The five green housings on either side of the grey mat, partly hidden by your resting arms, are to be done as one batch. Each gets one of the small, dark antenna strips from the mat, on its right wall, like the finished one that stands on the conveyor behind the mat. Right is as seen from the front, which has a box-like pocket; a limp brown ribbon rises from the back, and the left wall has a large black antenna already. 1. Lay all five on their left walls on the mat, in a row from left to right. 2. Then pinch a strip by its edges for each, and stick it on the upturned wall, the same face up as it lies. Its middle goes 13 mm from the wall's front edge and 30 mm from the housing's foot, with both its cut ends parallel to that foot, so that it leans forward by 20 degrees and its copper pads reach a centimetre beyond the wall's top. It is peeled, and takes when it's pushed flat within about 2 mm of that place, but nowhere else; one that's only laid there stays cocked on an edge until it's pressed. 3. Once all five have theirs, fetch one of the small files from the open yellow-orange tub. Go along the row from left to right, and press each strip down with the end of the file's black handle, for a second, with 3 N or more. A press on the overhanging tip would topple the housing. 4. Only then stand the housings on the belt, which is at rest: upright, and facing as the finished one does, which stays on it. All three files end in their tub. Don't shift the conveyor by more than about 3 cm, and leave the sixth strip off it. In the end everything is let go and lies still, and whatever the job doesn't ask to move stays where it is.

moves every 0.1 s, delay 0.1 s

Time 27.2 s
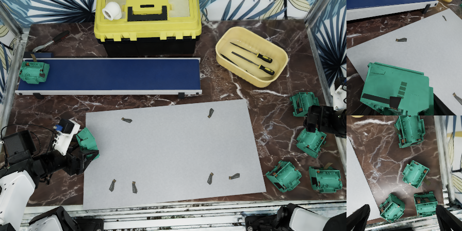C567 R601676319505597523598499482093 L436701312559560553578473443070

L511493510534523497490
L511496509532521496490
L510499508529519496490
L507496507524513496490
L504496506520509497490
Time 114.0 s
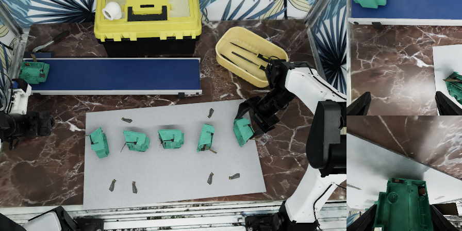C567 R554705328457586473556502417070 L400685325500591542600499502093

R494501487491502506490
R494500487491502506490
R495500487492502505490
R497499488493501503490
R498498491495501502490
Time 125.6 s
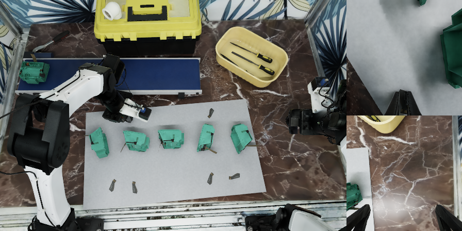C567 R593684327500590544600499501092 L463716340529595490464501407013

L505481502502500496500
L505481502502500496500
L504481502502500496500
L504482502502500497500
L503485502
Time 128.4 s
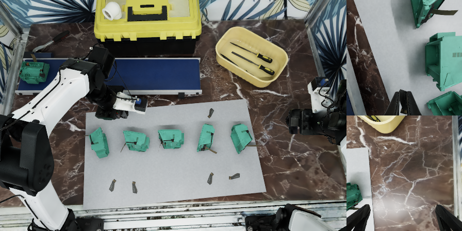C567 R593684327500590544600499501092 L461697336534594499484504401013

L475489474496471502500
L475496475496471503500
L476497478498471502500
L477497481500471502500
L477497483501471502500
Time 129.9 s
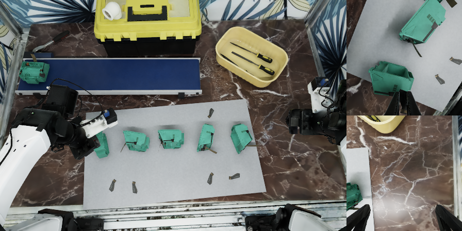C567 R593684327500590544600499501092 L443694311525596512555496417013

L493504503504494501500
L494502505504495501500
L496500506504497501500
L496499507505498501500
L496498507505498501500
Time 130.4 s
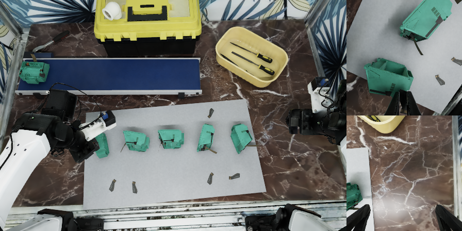C567 R593684327500590544600499501092 L442696310525596513558496419013

L496498506504498501500
L497498506504498501500
L497499505503499501500
L498500504
L499500502
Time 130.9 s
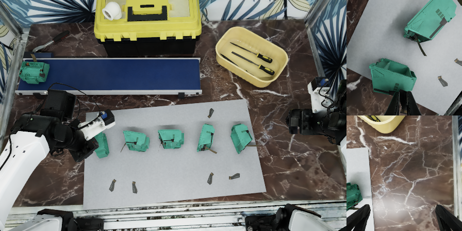C567 R593684327500590544600499501092 L442695311524596516559498419013

hold
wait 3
L501503501
L501506502501501500500
L501507501
L501508501
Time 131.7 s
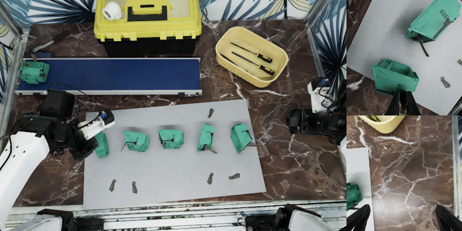C567 R593684327500590544600499501092 L441696312524596517559500420013

L500507500500501500500
L500507498499500501500
L499509494497500501500
L497511492496500502500
L497510492496500502500
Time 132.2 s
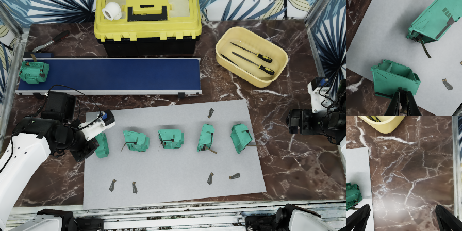C567 R593684327500590544600499501092 L441697312524595518560500420013

L497510492496500502500
L497510492495500502500
L497510492495500502500
L497510492495500502500
L497510492495500502500
L497510492495500502500
L497510492495500502500
L497510492495500502500
L496512490494500503500
L495513487493500504500
L494515485492500504500
L493517483491500504500
L493517484491500504500
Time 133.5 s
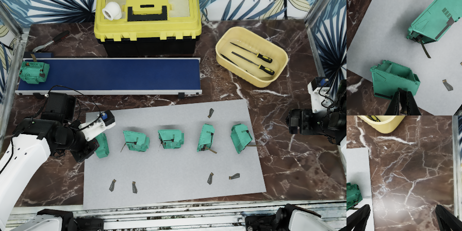C567 R593684327500590544600499501092 L442697312524595519559501420013

L494516485491500504500
L495512487492500504500
L495512487492500503500
L495512487492500503500
L496512486492500503500
L496512487492500503500
L496512487492500503500
L496512487492500503500
L498508491494501502500
L500504495496501500500
L501501498498501500505
L502498501499501499505
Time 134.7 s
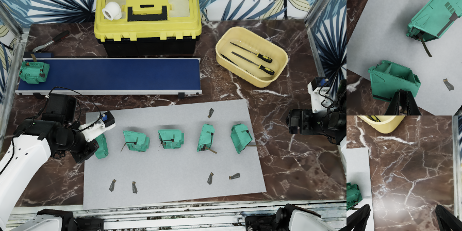C567 R593684327500590544600499501092 L441698312523596518560501420013

L502499501499501499507
L501499502
L501499502
L500499502
L500499503
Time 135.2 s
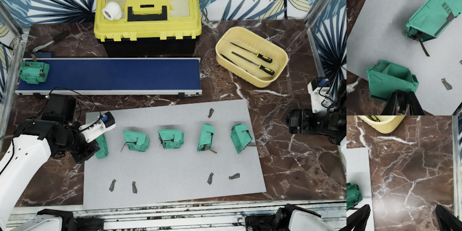C567 R593684327500590544600499501093 L441698311524596517559499420020

L500499503
L501489503500500500509
L500479503500500500509
L500480503501500500505
L501484503
L501492500
L501493500
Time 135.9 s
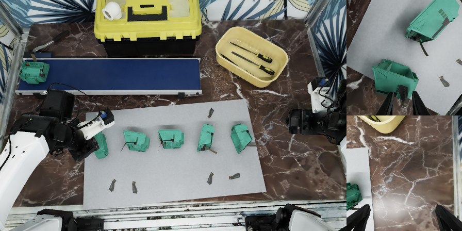C567 R593684327500590544600499501093 L441695311523596516560499420028

L501492502
L502492503
L502492503
L502494503
L501496502
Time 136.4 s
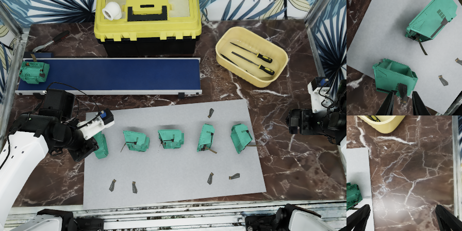C567 R593684327500590544600499501093 L441694312523596517560500420028

hold
hold
hold
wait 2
L516500498
L531500496
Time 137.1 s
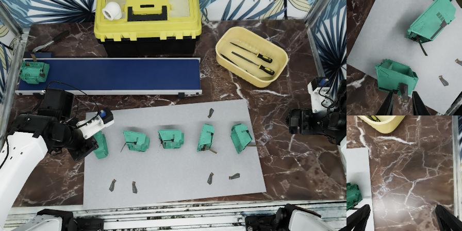C567 R593684327500590544600499501093 L441693312523596518560500420028

L538499496500499500500
L539500496501498501500
L538500499502497501500
L539501499502498501500
L540502500501498501500
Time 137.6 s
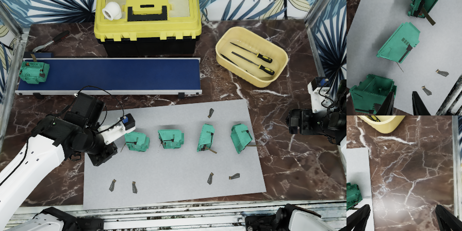C567 R593684327500590544600499501093 L457693308525596514554499416028

L541502500501499501500
L541502500502499500500
L542502499502500500500
L542502499502500500500
L543501500502500501500
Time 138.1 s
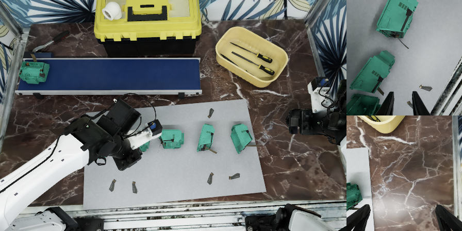C567 R593684327500590544600499501093 L474693304525596512549498413028

L543502499503500501500
L544503498503500501500
L542503498502500500500
L543503498502500500500
L543503498502501500500
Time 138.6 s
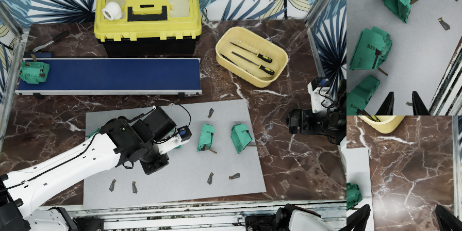C567 R593684327500590544600499501093 L492693302525596510543498410028

L543504497502501501500
L544505496502502501500
L543507496502502501500
L541508495502502501500
L541510495502502502500
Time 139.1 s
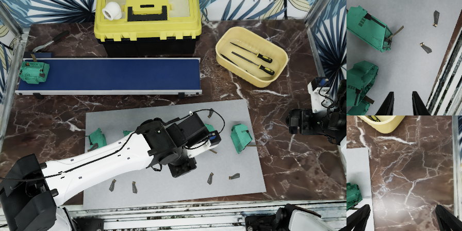C567 R593684327500590544600499501093 L510693299527596509537498407028

L541512494502502502500
L541513494502502502500
L539517493501502502500
L538520494501502502500
L537522494501502503500
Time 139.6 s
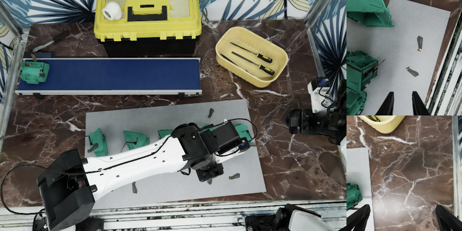C567 R593684327500590544600499501093 L528695297529596508531498405028

L537525493501502503500
L534526494502502502500
L528526494502501502500
L522523496502501502500
L518522499
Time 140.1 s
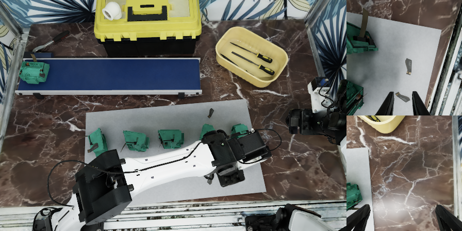C567 R593684327500590544600499501093 L542702294528596506527498404028

L514521500
L510522500
L510521500
L510519500502500501500
L510517500
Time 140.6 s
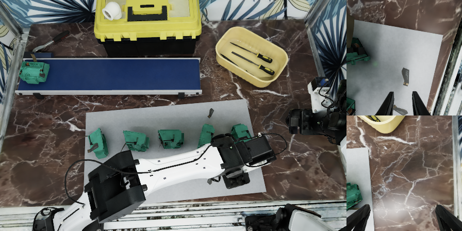C567 R593684327500590544600499501093 L545707294527596505526498403028

L511516500
L510517500
L509516500
L506515500
L505512500
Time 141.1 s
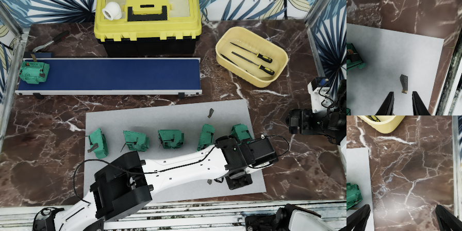C567 R593684327500590544600499501093 L548709293527596505525498403028

L505511501
L504511500
L504511500
L503510500
L502507501
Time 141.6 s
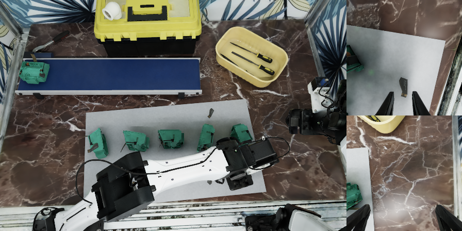C567 R593684327500590544600499501093 L549711293527596506525499403028

L501503502
hold
hold
hold
L502502501
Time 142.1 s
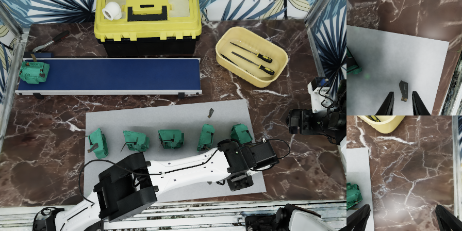C567 R593684327500590544600499501093 L549712293527596507526500403028

L504505501500501499500
L504505501
L502507500
L500508500
L500507499
L498509499
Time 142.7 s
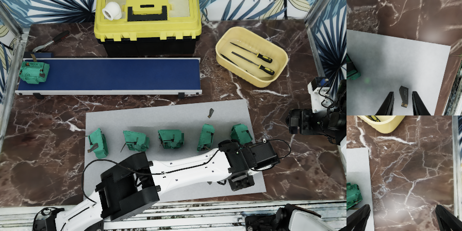C567 R593684327500590544600499501093 L551714294528596508526500403028

L496512498
L494514498499501503500
L493515498499501503500
L494513498499501503500
L494510498
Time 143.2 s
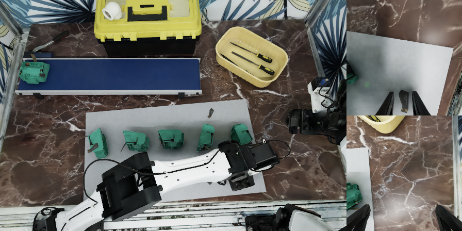C567 R593684327500590544600499501093 L551716294528596508526500403028

L495507498
L495506498
L495506498
L495506498
L495506499
L496504499
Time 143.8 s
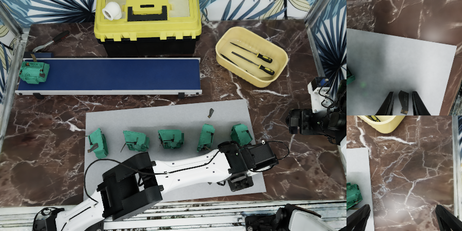C567 R593684327500590544600499501093 L550717294527596508526500403028

L498503499
L498503499
L498503499500501501482
L498503499500501501482
L498503499499501501489
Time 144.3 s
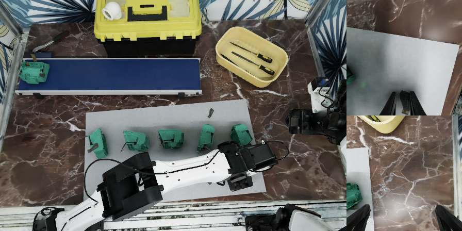C567 R593684327500590544600499501093 L550717294527596509526501403017

L497502498
L497502498
L498503498
L503493500500500498506
L509484501501500495500
L510480502501500494500
L510476502501500494500
L510476502501500494500
L510476502501500494500
L510476502501500494500
L510476502501500494500
L510477502501500494500
L507480502501500495500
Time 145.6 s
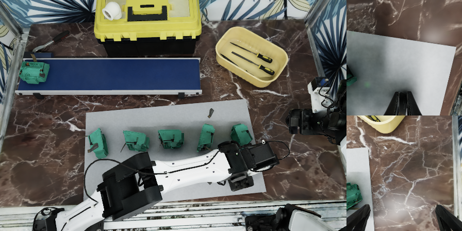C567 R593684327500590544600499501093 L551716294529595508525501403013

L505484501501500497500
L503490501
L501497501
L497503499
L496504499
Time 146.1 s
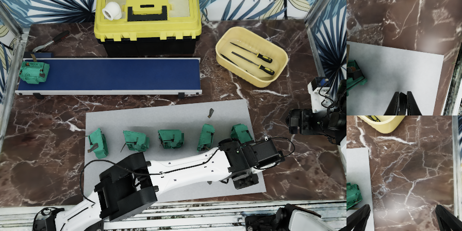C567 R593684327500590544600499501093 L554710295533594510525501403013

L497504500
L498504499
L498503500
L498503500
L499503500
L499503500
L499503500
L499503500
L499503500
L499503500
L499503499
L499502499
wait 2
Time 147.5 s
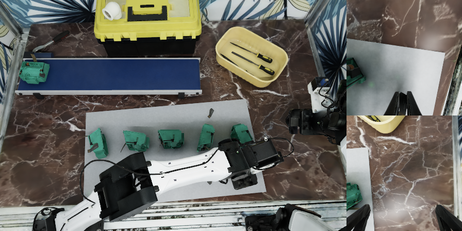C567 R593684327500590544600499501093 L553711295532594509525501403013

hold
L488487504499492500500
L474474509499483501500
L462461514499476500500
L459448520500471498500
L459452523501470497500
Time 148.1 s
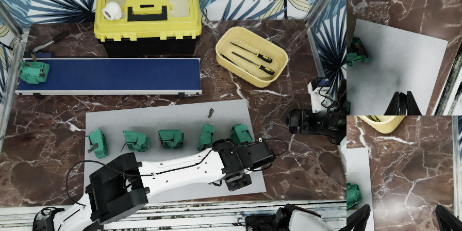C567 R593684327500590544600499501093 L545706294528595511536500407013

L458464525500470498500
L465481520500475501500
L464490518499476502500
L462492518500474501500
L455492519500472501500
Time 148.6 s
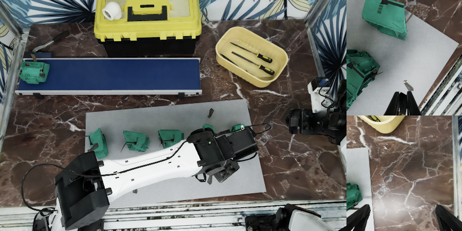C567 R593684327500590544600499501093 L532695299525595519562499421013

L453489522500470500500
L455489523501470499500
L454493522501470500500
L453496521500470501500
L453497520500470501500
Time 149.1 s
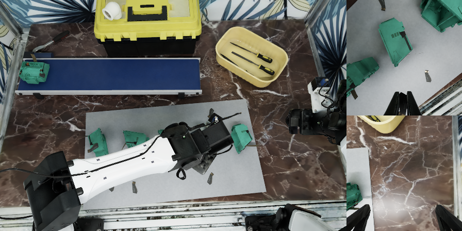C567 R593684327500590544600499501093 L514692305517595525584499445013

L452497520501470501500
L451497519501471501500
L452496519501471501500
L452496519501471501500
L452497519501472502500
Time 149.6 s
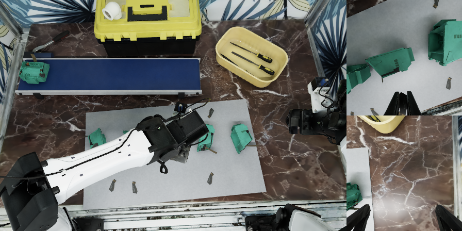C567 R593684327500590544600499501093 L498692310508596528597499476013

L453497517500473502500
L465498513501480502500
L469498511501482502500
L472499510501484502500
L472499510501484502500
